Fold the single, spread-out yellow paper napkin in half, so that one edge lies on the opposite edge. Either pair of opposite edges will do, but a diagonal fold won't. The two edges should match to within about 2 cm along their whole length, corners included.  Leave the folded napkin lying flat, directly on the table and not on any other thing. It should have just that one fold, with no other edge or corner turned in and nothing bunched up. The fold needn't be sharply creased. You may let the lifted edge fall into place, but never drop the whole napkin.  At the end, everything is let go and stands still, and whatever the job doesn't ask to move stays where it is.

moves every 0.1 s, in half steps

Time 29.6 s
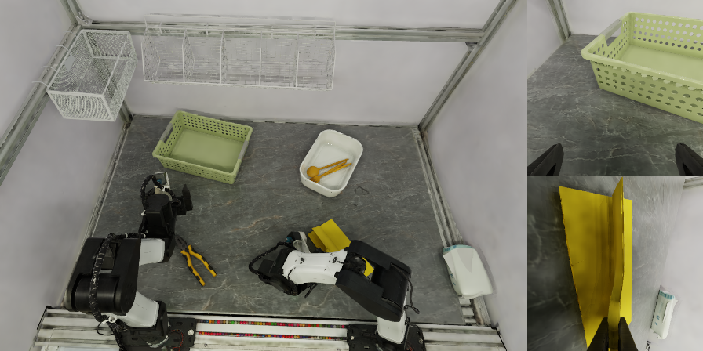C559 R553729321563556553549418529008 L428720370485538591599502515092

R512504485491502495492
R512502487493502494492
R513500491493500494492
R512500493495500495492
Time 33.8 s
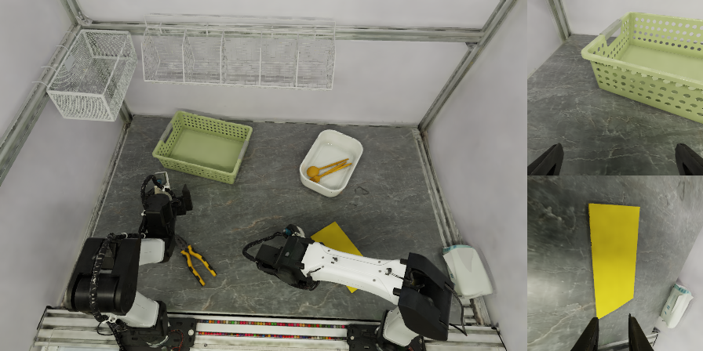C559 R546712313547579539566439544025 L428720370485538591599502515092

hold
hold
hold
hold
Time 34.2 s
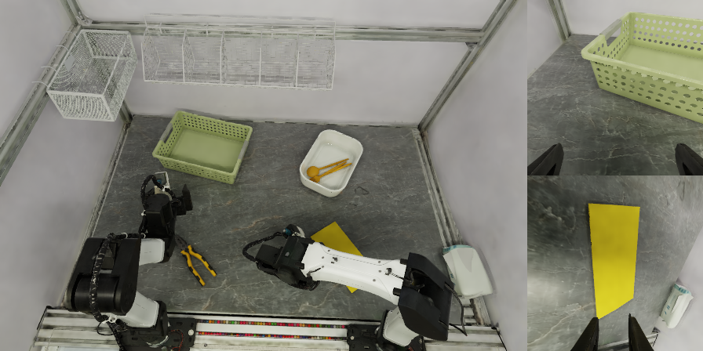C559 R546712313547579539566439544025 L428720370485538591599502515092

hold
hold
hold
hold
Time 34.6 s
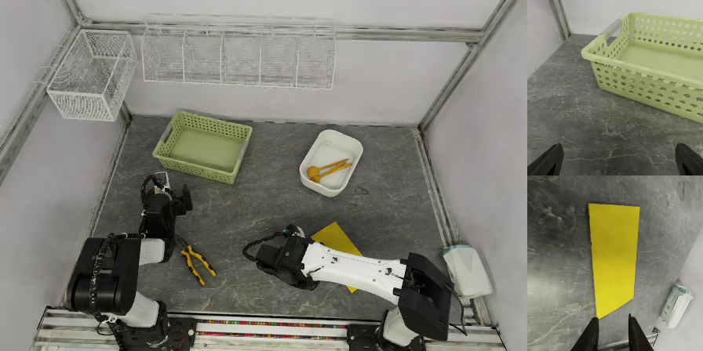C559 R546712313547579539566439544025 L428720370485538591599502515092

done
